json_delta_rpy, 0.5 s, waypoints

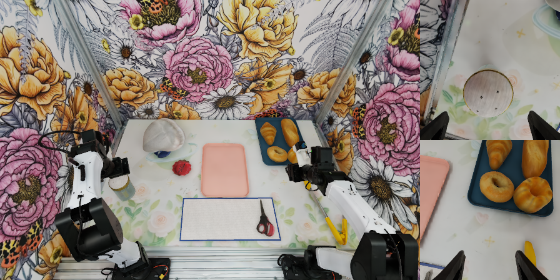R 339 -295 140, 66 11 -75, 17 -99 0, 59. L 298 435 166, 25 10 -96, 35 -94 0, 92. Camera -131 53 886, 65 0 -76, 0 -100 -1

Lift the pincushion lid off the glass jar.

{"right": {"position": {"x": 0.0, "y": 0.0, "z": -0.1}, "grip": 0.64}, "left": {"position": {"x": 3.4, "y": 2.8, "z": -42.7}, "rotation": {"roll": -0.7, "pitch": 1.7, "yaw": 0.0}, "grip": 1.00}}
